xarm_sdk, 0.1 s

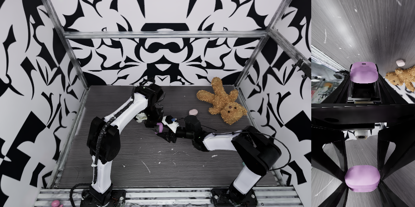R 300 34 129, 31 90 -32, 94 -33 -2, 58. L 305 47 157, -11 -31 -94, 95 -32 -1, 59. Camera -115 73 879, 62 -1 -78, -1 -100 1
right.set_servo_cartesian([300.1, 34.3, 128.7, -176.5, -71.4, 67.3])
right.set_gripper_position(526)
left.set_servo_cartesian([304.8, 46.7, 157.2, -179.4, 19.2, 71.7])
left.set_gripper_position(530)

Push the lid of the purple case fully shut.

right.set_servo_cartesian([299.8, 35.2, 131.3, -178.7, -72.0, 70.0])
right.set_gripper_position(468)
left.set_servo_cartesian([303.9, 47.2, 157.4, -179.5, 19.5, 71.7])
left.set_gripper_position(510)
